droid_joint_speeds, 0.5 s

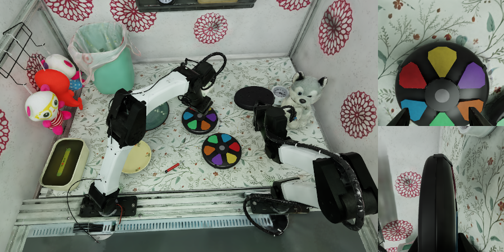R joints 11 67 15 32 10 89, 341 -264 134, 95 2 -30, -30 -9 -95, 32. L joints -43 129 113 -59 -2 -6, 374 -33 90, 23 -16 -96, -59 -80 0, 64. Camera -198 -1 832, 55 1 -84, -1 -100 -2

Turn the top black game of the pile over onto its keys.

[0.01, 0.37, -0.10, 0.41, 0.03, 0.00, 1.00, 0.00, 0.00, 0.00, 0.00, 0.00, 0.00, 0.30]
